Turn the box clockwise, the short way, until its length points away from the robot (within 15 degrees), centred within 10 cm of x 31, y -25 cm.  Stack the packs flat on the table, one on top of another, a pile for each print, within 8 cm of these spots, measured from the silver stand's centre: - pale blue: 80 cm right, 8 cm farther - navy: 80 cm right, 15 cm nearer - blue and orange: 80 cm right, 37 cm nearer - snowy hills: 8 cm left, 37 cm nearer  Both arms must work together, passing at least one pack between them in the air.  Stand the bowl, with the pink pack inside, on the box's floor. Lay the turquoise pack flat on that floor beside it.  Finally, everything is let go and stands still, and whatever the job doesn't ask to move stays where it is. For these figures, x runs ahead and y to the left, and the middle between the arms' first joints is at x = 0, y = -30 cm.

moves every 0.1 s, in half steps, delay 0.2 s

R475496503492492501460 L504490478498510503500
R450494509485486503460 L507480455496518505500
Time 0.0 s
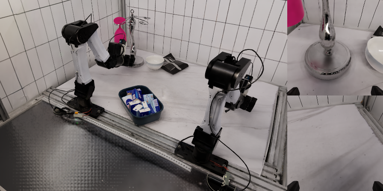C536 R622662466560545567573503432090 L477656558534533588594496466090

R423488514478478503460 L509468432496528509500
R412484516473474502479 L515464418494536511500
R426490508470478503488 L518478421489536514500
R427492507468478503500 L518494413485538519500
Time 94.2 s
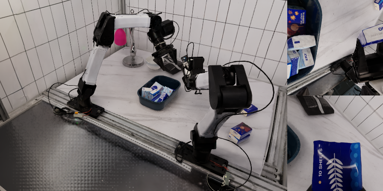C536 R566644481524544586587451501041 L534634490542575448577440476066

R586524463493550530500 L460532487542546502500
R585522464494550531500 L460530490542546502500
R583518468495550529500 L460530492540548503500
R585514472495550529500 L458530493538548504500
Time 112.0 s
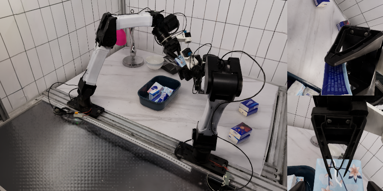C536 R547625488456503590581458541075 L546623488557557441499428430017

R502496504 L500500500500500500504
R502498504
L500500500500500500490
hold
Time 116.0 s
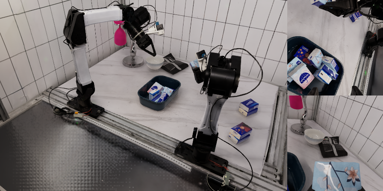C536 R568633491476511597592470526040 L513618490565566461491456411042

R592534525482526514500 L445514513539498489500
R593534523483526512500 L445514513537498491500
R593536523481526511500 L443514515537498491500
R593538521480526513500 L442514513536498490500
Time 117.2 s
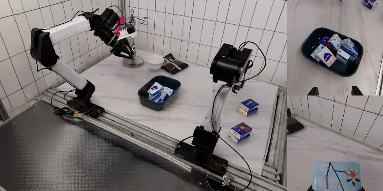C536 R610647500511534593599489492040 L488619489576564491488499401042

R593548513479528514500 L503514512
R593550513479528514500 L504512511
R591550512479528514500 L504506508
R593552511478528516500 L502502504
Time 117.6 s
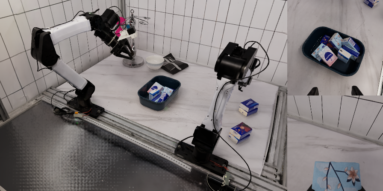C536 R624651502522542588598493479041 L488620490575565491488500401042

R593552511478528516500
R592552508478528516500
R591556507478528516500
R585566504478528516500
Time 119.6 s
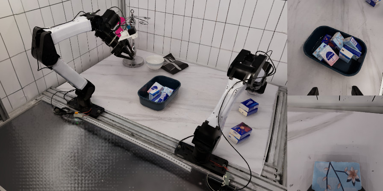C536 R656676507538567564586500450041 L488621491575565492489501401042

R515510507
R512510504
R509506502
R504500501
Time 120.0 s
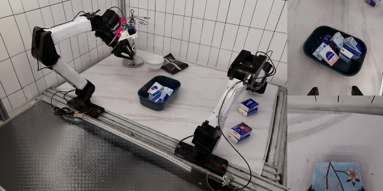C536 R657676507538566565586499449041 L488621491575565492489501401042

R503496502
R500496503
hold
hold
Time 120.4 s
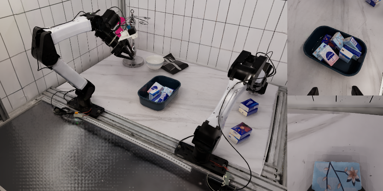C536 R658677507539565565586499449041 L488621491575565492489501401042

hold
R498502499499500502528
R498500499500500500528
R498502499499500502517
hold
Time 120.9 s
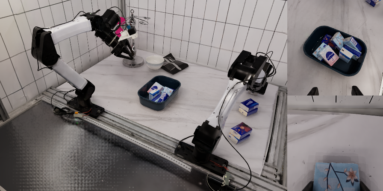C536 R658677507539565565586499449058 L488621491575565492489501401042

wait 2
R493480490
R487460480
R470428470
R455394460499502502500
R434392467496502502500
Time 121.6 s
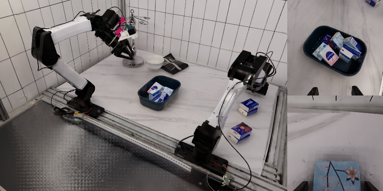C536 R657677507539567564586499449067 L488621491575565492489500401042

R420410479494504505500
R404448487487504510500
R389484488482504517500
R389496480479506517500
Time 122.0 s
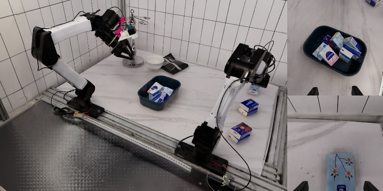C536 R651661503540566563585499447067 L488621491575565492489500401042

R395490475479510517500
R428482475487510510500
R430478476488510509500
R424480474486510509500
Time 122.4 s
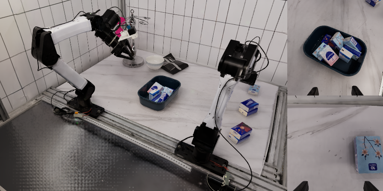C536 R634661504535575557584501446067 L488621491575565492489500401042

R408482475483510512500
R423484479487506510500
R423482479487506510500
R424484474486510509500
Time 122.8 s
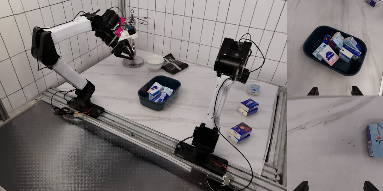C536 R623659504533579551583502444067 L488621491575565492489500401042

R412482473484510511500
R429476481490506507500
R429472481490508507500
R429470481490510507500
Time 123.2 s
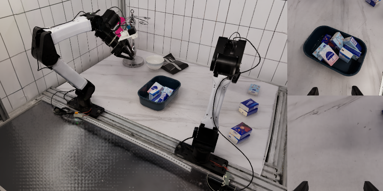C536 R611660503529585545581503442067 L488621491575565492489500401042

R416468481488512509500
R434468485491508506500
R431468482490508507500
R431468478490510507500
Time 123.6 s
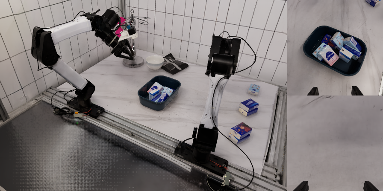C536 R600660503526588539580503440067 L488621491575565492489500401042

R419470478487510507500
R433476479490508507500
R431480478487508507500
R431486475486510509500
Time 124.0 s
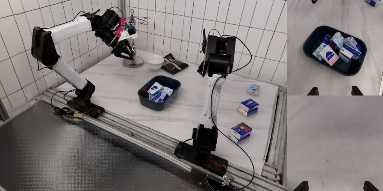C536 R588657503523591534578504438067 L488621491575565492489500401042

R421488475483510509500
R437496477484506508500
R432506473480508507500
R431512472477510507500
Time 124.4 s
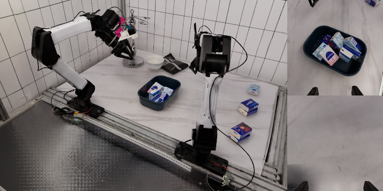C536 R577653503519593532576506436067 L488621491575565492489500401042

R418512472476510509500
R433510472480506507500
R433510469478506509500
R430510469477508510500
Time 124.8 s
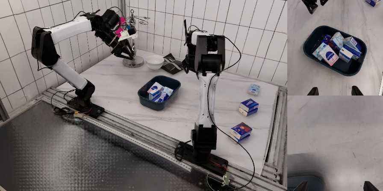C536 R566653504516595526574506433067 L488621491575565492489500401042

R417510474476508512500
R431510472480506510500
R427512467477506510500
R427512464476508512500
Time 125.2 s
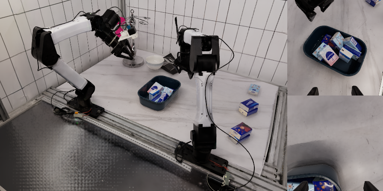C536 R555654504512597521572505431067 L488621491575565492489500401042

R415512470476508512500
R432512468478506509500
R430514464476506509500
R432512463476506509500
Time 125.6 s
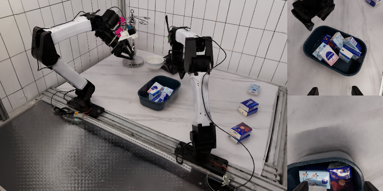C536 R543654504508598516570506429067 L488621491575565492489500401042

R430512466476506509500
R435514463476504509500
R445514460477504507500
R458512463478504506500
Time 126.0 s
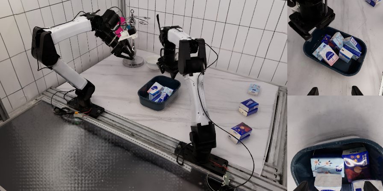C536 R532655505503599511568506427067 L488621491575565492489500401042

R467510464479504504500
R470508467480502503500
R474508465482502501500
R477508465482500501500
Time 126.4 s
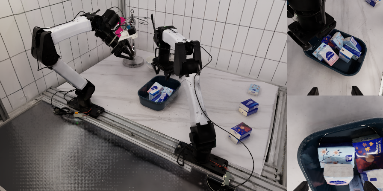C536 R526656504499600507567506426067 L488621491575565492489500401042

R478510466482500501500
R479510469483500502500
R483510469484500501500
R487508467484500501500
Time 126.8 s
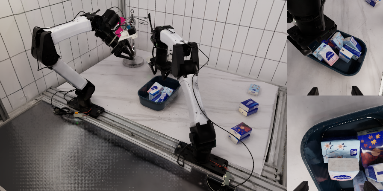C536 R522656504497600505566505425067 L488621491575565492489500401042

R493508470486498499500
R495506471487498497500
R496508472487498497500
R496508472487498497500
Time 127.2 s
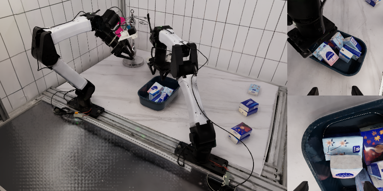C536 R521656503497600504565505424067 L488621491575565492489500401042

R498506476488498499500
R498504483491498498500
R500502490
hold
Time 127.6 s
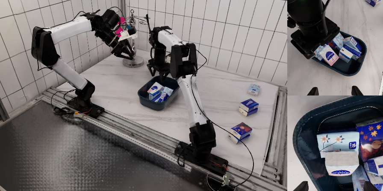C536 R520657501497600499566501424067 L488621491575565492489500401042

hold
hold
hold
R503504500503500500494
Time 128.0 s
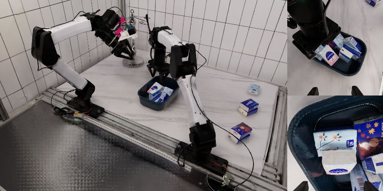C536 R520657500498600498566500425067 L488621491575565492489500401042

R506510499503498500494
R508514499506498499500
R509498504514498501500
R506494512519498502500
R501492521520498503500
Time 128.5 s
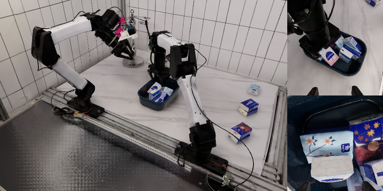C536 R521664497500600492566494425062 L488621491575565492489500401042

R499494527520498503500
R500498523518498503500
R501496518514498501500
R501490518514498501500
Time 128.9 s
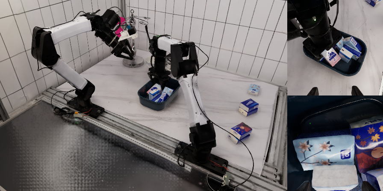C536 R521668497499600494566496425062 L488621491575565492489500401042

R501486518516498502500
R502490514514498501500
R503490512512498501500
R502482517514498501500
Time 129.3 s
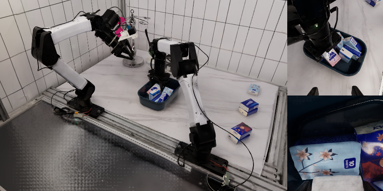C536 R521671497499600495566497425062 L488621491575565492489500401042

R501476516514498501500
R502476514512498501500
R503472512512498501500
R503472512512498501500
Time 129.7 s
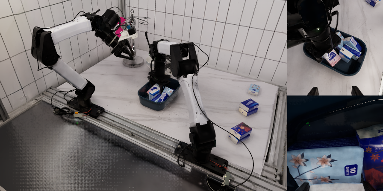C536 R521673497499600495566498425062 L488621491575565492489500401042

R503472512512498501500
R503472512512498501500
R503474510510498500500
R504480508507500500500
R505492504
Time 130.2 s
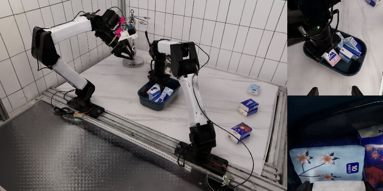C536 R521671498498600498566500425062 L488621491575565492489500401042

R504502501
R506506499
R504504501
R503502500
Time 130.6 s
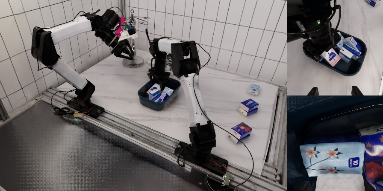C536 R521669499497600501566502425062 L488621491575565492489500401042

hold
R500502500498500499473
R500502500498500499473
R500502500498500499485
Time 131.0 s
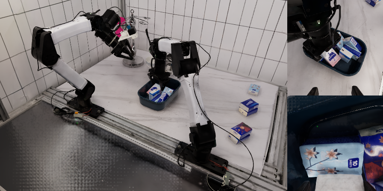C536 R521669499498600501566502425056 L488621491575565492489500401042

R500502500498500499492
R500502500498500499492
R500502500500500500492
hold
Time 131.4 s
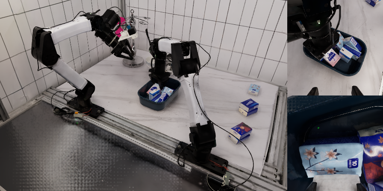C536 R521669499498600501566502425044 L488621491575565492489500401042

R500504500
R500482500
R500460500
R499424502502500501490
R500400497504500501490
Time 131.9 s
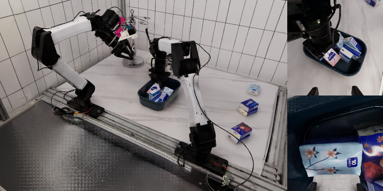C536 R521668499498600501566502425044 L488621491575565492489500401042

R503394490506500502490
R503400482508500503490
R505434481
R503456482
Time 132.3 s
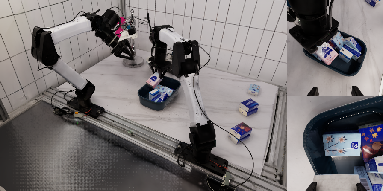C536 R520653502496600508566508426043 L488621491575565492489500401042

R504470488
R500476493
R501478496
R500478497
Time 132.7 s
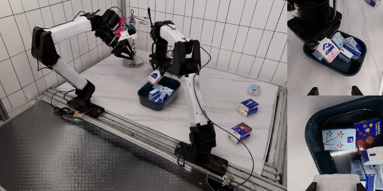C536 R521648500496600507566508425043 L488621491575565492489500401042

R500478497
R498484499
R498494499
hold
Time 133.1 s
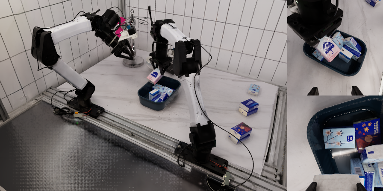C536 R521646500496600509566510426043 L488621491575565492489500401042

R497504500
R497504500
R499504502
R500504500
R500504500
R497504500
R497504500
R497504500
hold
R496502499497504508490 L506506499506494502534
R492498497498508516490 L511512496514488505534
R485494493495516526490 L518520496524480511518
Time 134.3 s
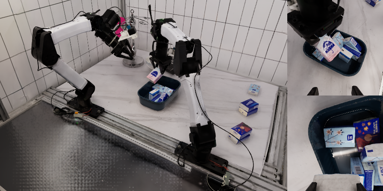C536 R521645499495599509566510426043 L488621491575565492489500401050

R483490492496522535490 L524524505535470514500
R479478494498528542490 L527526518540460513500
R474470495500530546490 L525528529543454513500
R468466498501530548490 L524522538543450510500
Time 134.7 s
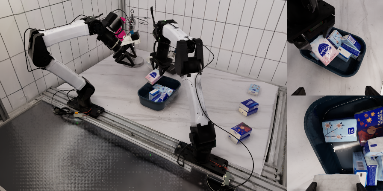C536 R520646497485599505561513422043 L491625484572570499489510401075

R466470502501530548490 L523514543542450507500
R471478505500522536490 L516504545530458503500
R472478507499522537490 L508498546521466499500
R471476505501522538490 L500492543514474495500
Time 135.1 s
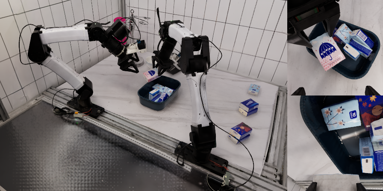C536 R518644495467594506546522414043 L495630482565574519498527404075

R479478501500520533490 L501492531511482496500
R480472503502520534490 L501494521508488496500
R477470507503520535490 L503494520507490498500
R479474504500520533490 L502496514504492498500
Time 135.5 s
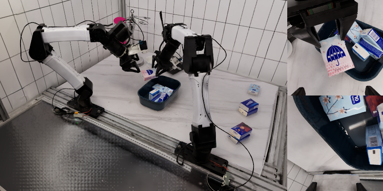C536 R515643494454589508535526410043 L495630485563573529506532405075

R478474506500520536490 L503496510
R477472507500520536490 L502498504
R481476505501516528490
R486476509503510520490
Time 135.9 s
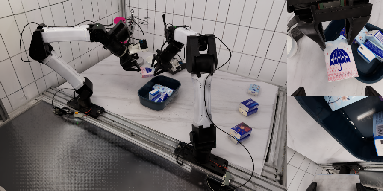C536 R513642493444582511523528407043 L496629487562571533510534407075

R489478511505506514490
R494484508504504508490
R495486506502504507490
R496488502502502507490
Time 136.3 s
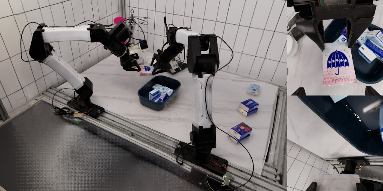C536 R512640494438578514517530406043 L496629487562571533511534407075

R496488502501502506490
R499492502
R499496502
hold
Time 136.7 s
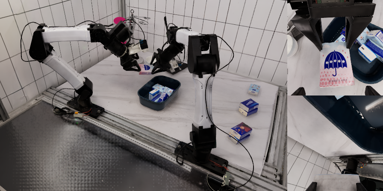C536 R511639494437576515515530406043 L496629487562571533511534407075

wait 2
L503504502497498500500
L506510505496492502500
L514520511496490502500
L519522512496490499500
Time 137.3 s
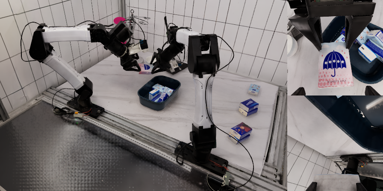C536 R511639494436575515514530406043 L496630487561572533511534407075

L519520515497490498500
L515516514500492497500
L510520513
L509524512
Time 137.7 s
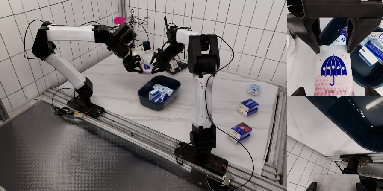C536 R511639494436575515514530406043 L499632489560573533514531406075

L509524512
L510526510
L510524510
L508522509
